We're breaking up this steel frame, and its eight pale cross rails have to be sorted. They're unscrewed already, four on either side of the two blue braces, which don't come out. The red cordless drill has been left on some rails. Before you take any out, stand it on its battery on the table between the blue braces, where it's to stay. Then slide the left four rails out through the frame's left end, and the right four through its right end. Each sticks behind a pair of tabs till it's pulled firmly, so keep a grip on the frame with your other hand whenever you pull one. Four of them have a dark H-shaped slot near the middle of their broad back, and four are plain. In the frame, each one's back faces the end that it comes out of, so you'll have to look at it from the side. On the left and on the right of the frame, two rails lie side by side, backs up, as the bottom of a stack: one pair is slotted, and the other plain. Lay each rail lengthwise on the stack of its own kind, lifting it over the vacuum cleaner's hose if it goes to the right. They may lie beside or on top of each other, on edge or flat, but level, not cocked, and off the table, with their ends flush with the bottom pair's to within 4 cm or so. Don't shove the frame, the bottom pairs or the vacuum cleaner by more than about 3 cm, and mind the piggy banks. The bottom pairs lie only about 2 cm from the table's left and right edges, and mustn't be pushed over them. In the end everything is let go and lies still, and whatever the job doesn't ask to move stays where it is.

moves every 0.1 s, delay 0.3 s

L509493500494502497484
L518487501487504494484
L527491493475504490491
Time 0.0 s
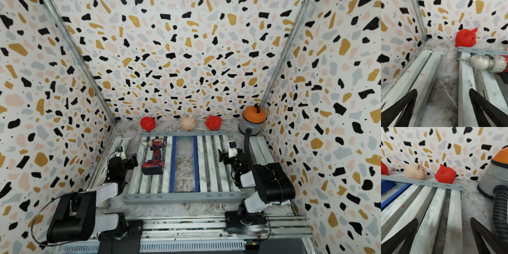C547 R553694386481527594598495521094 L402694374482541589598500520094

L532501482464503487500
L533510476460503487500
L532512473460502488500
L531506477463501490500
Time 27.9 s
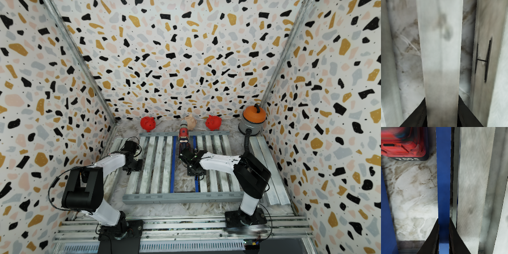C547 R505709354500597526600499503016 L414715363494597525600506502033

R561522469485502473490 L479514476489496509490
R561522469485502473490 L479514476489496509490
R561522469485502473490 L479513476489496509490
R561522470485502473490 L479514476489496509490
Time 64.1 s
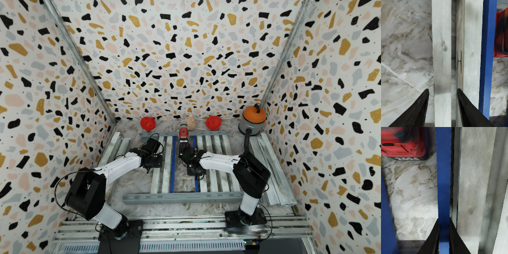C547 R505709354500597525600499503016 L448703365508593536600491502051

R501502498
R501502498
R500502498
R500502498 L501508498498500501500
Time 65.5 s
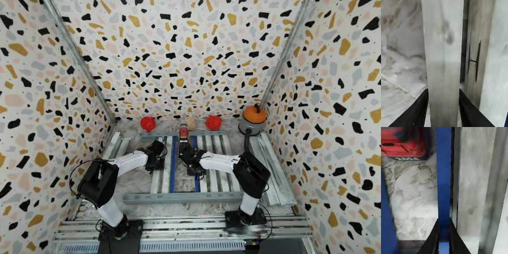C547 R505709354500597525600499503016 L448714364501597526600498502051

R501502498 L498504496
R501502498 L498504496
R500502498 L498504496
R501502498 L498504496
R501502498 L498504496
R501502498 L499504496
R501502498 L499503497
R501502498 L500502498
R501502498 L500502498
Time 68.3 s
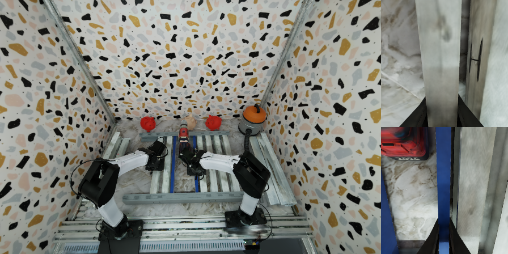C547 R505709354500597525600499503016 L447714363498597525600502502034

R500500500500500500490 L500500500500500500490
L500500500500500500490
R502500499 L498501499
R503499499 L497501498
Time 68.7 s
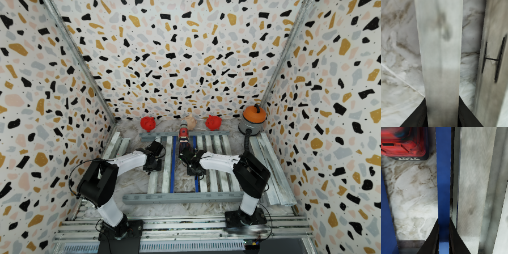C547 R505709354500597525600499503016 L443715363495597524600504503033

R503499499 L497501497
R503499500 L497501497
R503499500 L497501497
R503499500 L497501498
R503499499 L497501497
R503499499 L497501498
R511504495497500495490 L483499499499500508490
R518509490495500492490 L468497500499501515490
R509505494497500496490 L451497500500501514490
R500501497499499500490 L438497500500500511490
R501501497 L430496499501499507490
R501501497 L426496498501500506490
R501501498 L433495498501503504490
R502501498 L441495499501505501490
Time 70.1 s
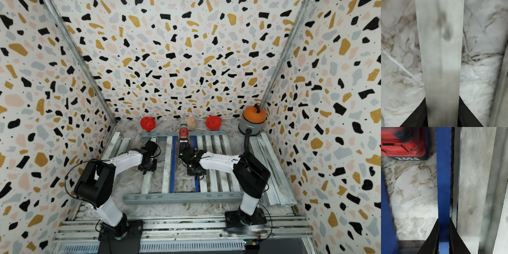C547 R505709354500597525600499503016 L432715363489597523599510503033

R502501498 L453494500502506499490
R502501498 L462494500502506496490
R502501498 L475493501502506497490
R502501498 L484492502502507497490
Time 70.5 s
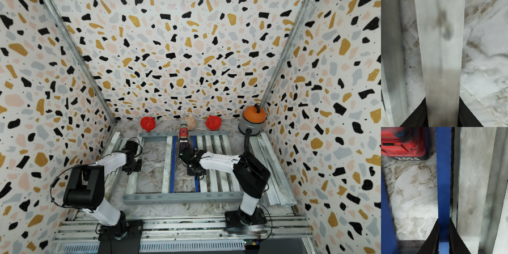C547 R505709354500597525600499503016 L410715362487597521599511508033

R502501498 L495492503502508499490
R502501498 L499492504502507500490
R502501498 L500492504502506501490
R502501498 L500491503502505501490
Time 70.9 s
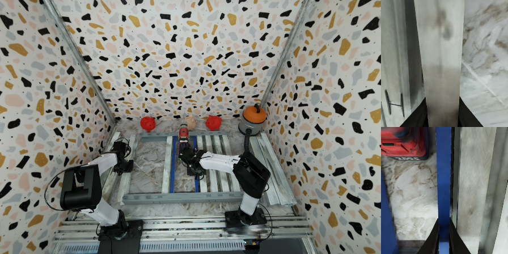C547 R505709354500597525600499503016 L401716361491597521599507508033

R502501498 L499491503502505501490
R502501498 L499491503502505501490
R502501498 L498492503502504501490
R502501498 L498492504503502501490
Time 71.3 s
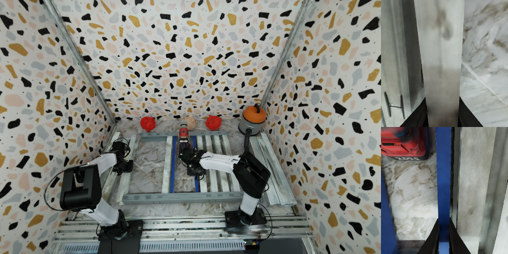C547 R505709354500597525600499503016 L401716361493597521600506506033

R501501498 L499493506503500501490
R501501498 L499494507503498500490
R502501498 L499495508504498500490
R502501499 L499495508504498500490
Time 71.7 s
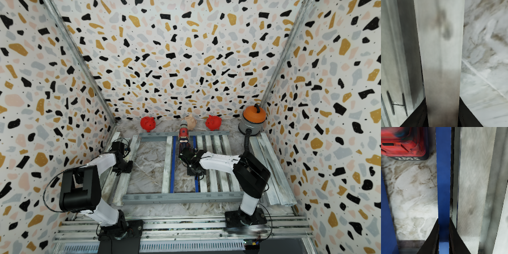C547 R505709354500597525600499503016 L401715360493598520600507500033

R502501498 L499496508504498500490
R502501498 L499496508504498500490
R501501498 L499496507503498500490
R502501498 L499497507503498500490
R502501498 L499498505
R502501498 L500500503
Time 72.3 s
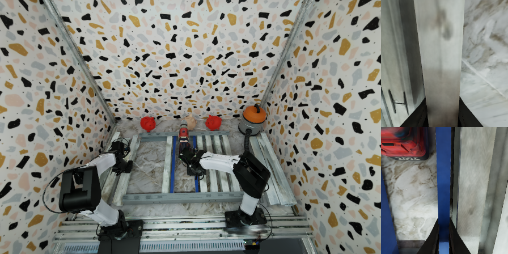C547 R505709354500597525600499503016 L401714360493598521600507501033

R502501498
R502501498
R501501498
R502501498
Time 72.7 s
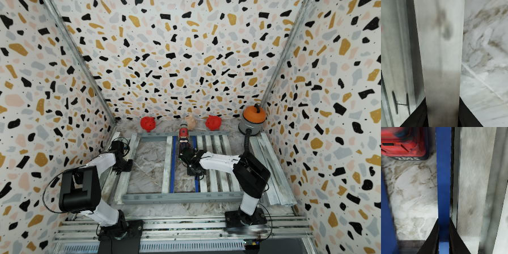C547 R505709354500597525600499503016 L401714362493597523600507503033

R502501498
R492464492499500499540 L500477498
R482426485499500499540 L500454497
R483415487499499506540 L505437487496500497490
R498424490499500512540 L511434475491500494490
R510445496498501519535 L525445470489500486490
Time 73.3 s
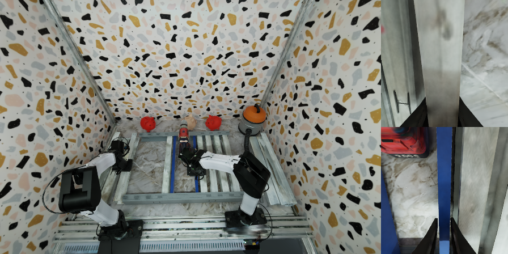C547 R503706353499597523600500505039 L401711362493597524600507503033

R510454504499501523516 L537456470488500479490
R504458509501500527500 L549465475490501473490
R500458509502499529500 L555467480493501470490
R497455511503499530500 L559468483495501468490
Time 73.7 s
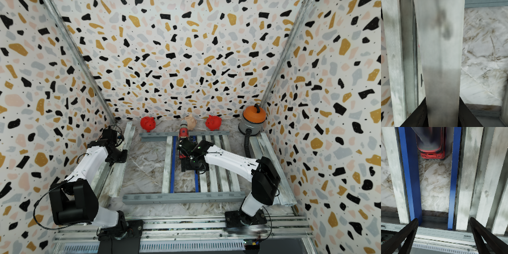C547 R502685349488597519599511507093 L402687363496596528600503504033

R495452513504499532500 L559466485496501467490
R495451513505498532500 L558465487497500467490
R495450513506498532500 L558463489497500467490
R495448513507497532500 L558462489498501467490
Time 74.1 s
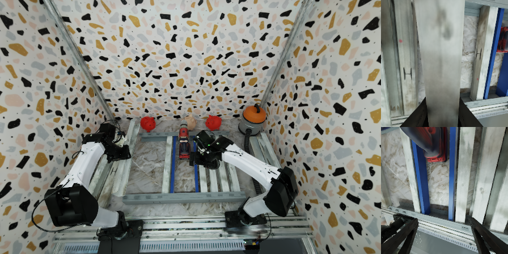C547 R508676350467593516594533502093 L415676360519595526598479505033

R496447514507498533500 L558460491498501466490
R495446515508498533500 L557459492499501466490
R494446516509498533500 L557457494499501466490
R491445518510498532500 L558457498501501466490
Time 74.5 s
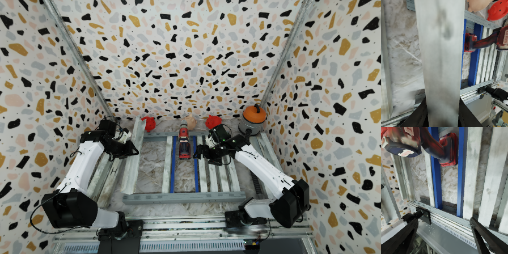C547 R512666352444581516582557499093 L429666359543586528589454505033

R489444519511499532500 L559455502503501466490
R486444521511500532500 L560457505505501465490
R484444523511501533500 L561461505504502465490
R480445524512501533500 L561467505504502465490
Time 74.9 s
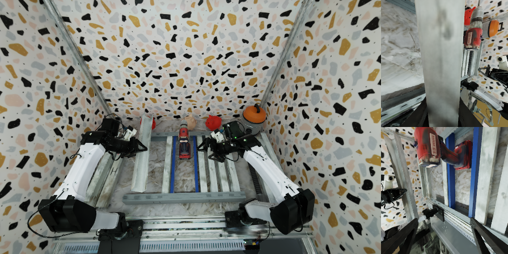C547 R513657356425564517564577497093 L444655358563571530573432507033

R477444524512501533500 L561466507505503466490
R473446522513501532500 L560468506506503466490
R470445520514501531500 L558467505508504467490
R469451517513501529500 L554472502508504469490
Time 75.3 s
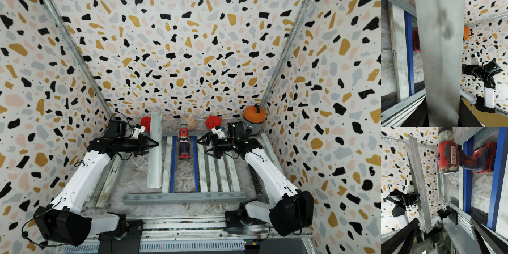C547 R510651361412542520542591495093 L461647358580550533551414506033

R469456515511500527500 L551475500508504471490
R475464514509500523500 L543480499507503476490
R479468513508501519500 L536486500506503480490
R486471510508502515500 L525495502504502487490
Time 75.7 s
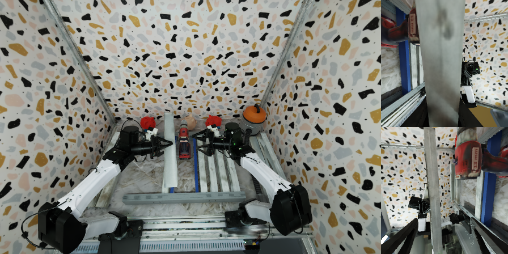C547 R502648365405520522520598495093 L479645358591527532527404506033

R489475508508502511500 L518503502503502492490
R494476507508502508500 L511502501503502495490
R497476507508503507500 L507500501504502497490
R498476506508503506500 L505499501505502498490
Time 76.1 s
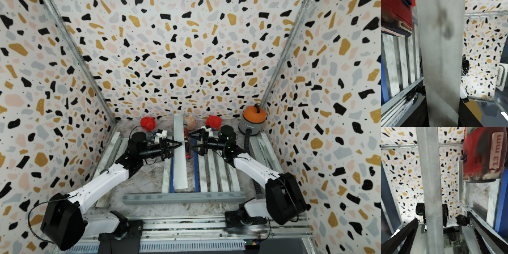C547 R496648367402509520508599493093 L489644356595512530511401506033

R499477506508503506500 L505500501505502498490
R499477506507503505500 L505500501504502498490
R499478506507503505500 L504501501504502499490
R498479505507502505500 L504502500503501499490
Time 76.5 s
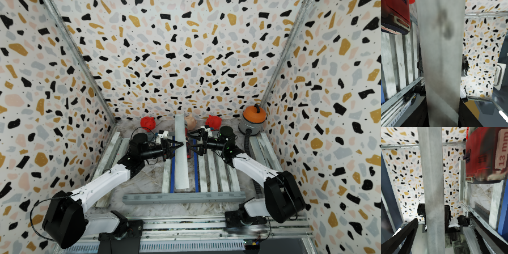C547 R495648367402507519506600494093 L490644356595510529509401506033

R498481504507502504500 L502501500
R499484503506501503500
R499488502504501502500
R500491502503500501500
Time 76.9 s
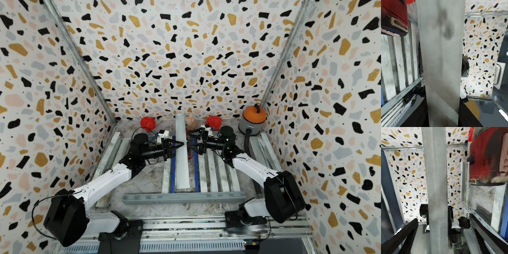C547 R495646368402505521504600496093 L491645357595509529508400504033

R500496501
hold
R500502500
R500503499
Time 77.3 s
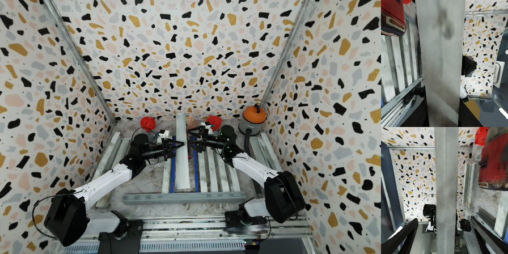C547 R494642369403501523502600500093 L491644357595508529507400503033

R500502499
R500503499
R500503499
R500502499
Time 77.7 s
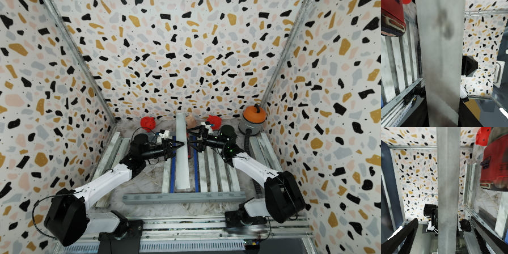C547 R494642369403501523501600501093 L491644357595508529507400502033

R500502499
R500502500
hold
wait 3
R486500500500500501460
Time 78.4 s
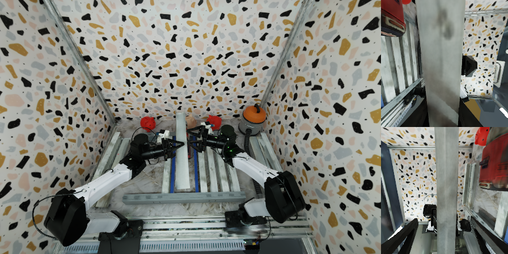C547 R494642369403502523502600500093 L491644357595508529507400502033

R471500499500500501460
R474499499500500501460
R486495502501502501460
R499491505502504502460
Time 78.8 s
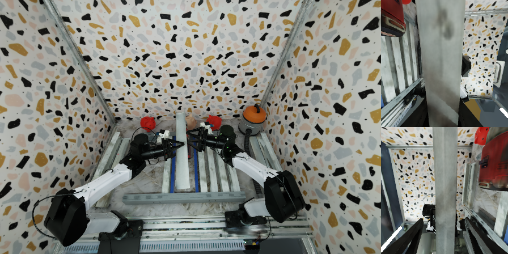C547 R492643368402502521502600499065 L491644357595508529507400502033

R502493506501504502466 L500497499
R502493506501504502466 L500497499
R502493506501504502466 L500497499
R502493506501504502490 L500497500
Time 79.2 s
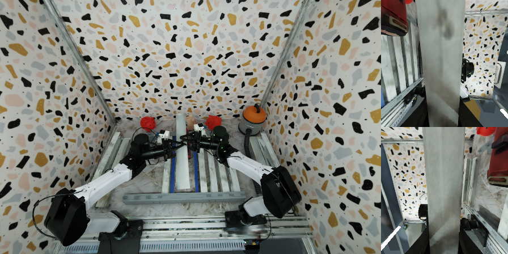C547 R486644367402503518503600499035 L491645357595509529508400503033

R502493506501504502490 L500497500
R502493506501504502490 L500497500
R501493505502503502490 L500497500
R501493505502503502490 L500498500
R501493505502503502490 L500498499
R502493505502503502490 L500498500
R502494505501503502490 L500498499
R502494505501503502490 L500498499
R502494504501503501490 L500498499
R502495504
R502496504
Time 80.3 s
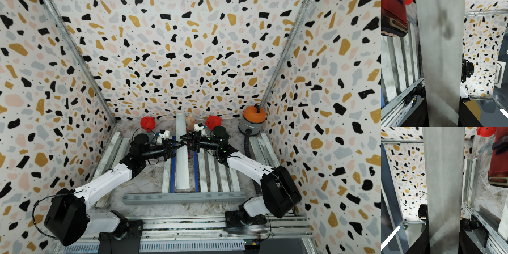C547 R486644367402503519503600499035 L491645357595508529508400502033

R501496503 L501499498
R502496503 L501500498
R502496503 L501500498
R501496503 L501500498499501500536
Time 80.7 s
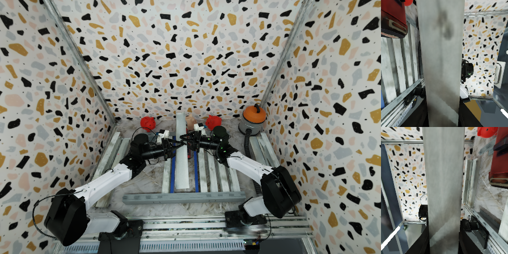C547 R486644367402503519503600500035 L491645358595508530508400502033

R501497503 L501500498500501500536
R501497500501500500490 L501501497499502501530
R495504483501490499490 L500506499497501502500
R500517475498484495490 L490516496495501505500
R508524474497482492490 L480523493493502507500
R519532473495482484490 L467529488492502515500
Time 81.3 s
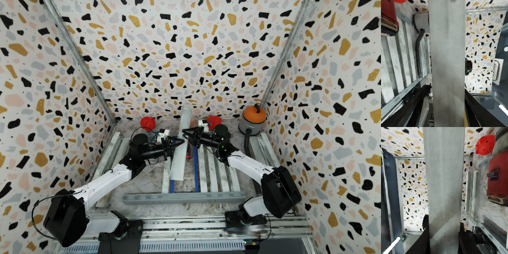C547 R489640374406500534499600500034 L491643356596505528506400499067

R524537468493481476490 L456537486491501523500
R524531463494479473490 L452537485492500528500
R524523460495478474490 L452531484493500529500
R526522457495477475490 L456532487495500530500
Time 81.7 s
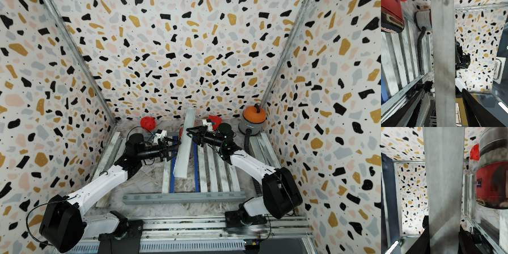C547 R496643378407506537505600497034 L486643354596510526511401500067

R528526455493477476490 L459538489494500532500
R531528456492476476490 L465545494494499533500
R532528458491476478490 L468551500493497534500
R537532465490477479490 L473557503493497535500
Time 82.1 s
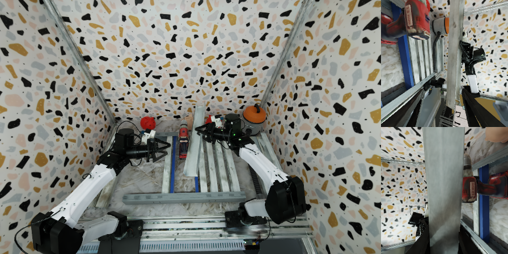C547 R508643379413530539532595499034 L473644352591531528533406499067

R541538471488479479490 L475558505493496535500
R545541476487481481490 L478556505494497535500
R545539479488482483490 L479554504494497535500
R544536481489483484490 L479553504494497535500
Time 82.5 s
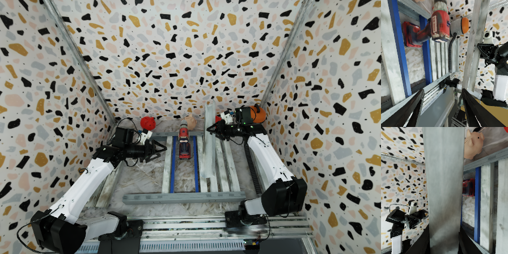C547 R524645381424554538558581502034 L466653353579554530557418499067

R542533483489483486490 L478552504495497535500
R541531483490484487490 L478552504495497535500
R540531483490485488490 L478551506496496535500
R539532479490487488490 L479552510498496535500
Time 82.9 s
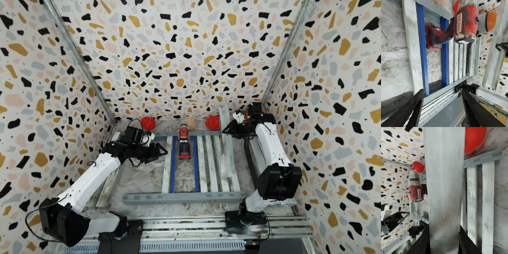C547 R547655386445575536581559499034 L464664356561573531577436501067

R537531477491487489490 L481553514500496535500
R537531468491487489490 L486558519501496533500
R537532461491487490490 L491562523503496531500
R537536450491488490490 L493561520502496526500
